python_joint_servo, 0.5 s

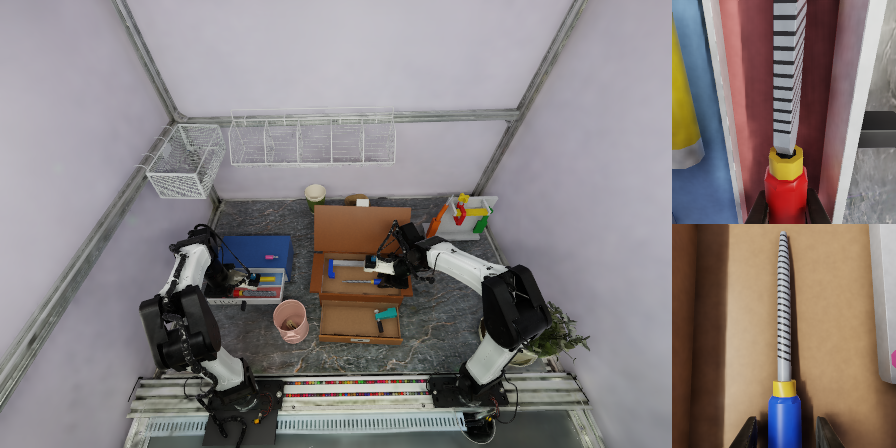R joints 23 99 66 -41 -27 -60, 304 -94 77, 5 51 -86, 100 -7 1, 34. L joints 19 92 68 -66 2 110, 265 386 92, 0 -5 -100, -100 1 0, 19. Camera -115 52 888, 63 0 -77, -1 -100 -1
right.servo_j([0.397, 1.736, 1.151, -0.715, -0.475, -1.050])
right.gripper.move(0.034)
left.servo_j([0.331, 1.613, 1.184, -1.155, 0.032, 1.911])
left.gripper.move(0.019)

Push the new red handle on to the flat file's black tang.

right.servo_j([0.405, 1.744, 1.147, -0.695, -0.489, -1.042])
left.servo_j([0.338, 1.615, 1.181, -1.137, 0.035, 1.910])
left.gripper.move(0.000)
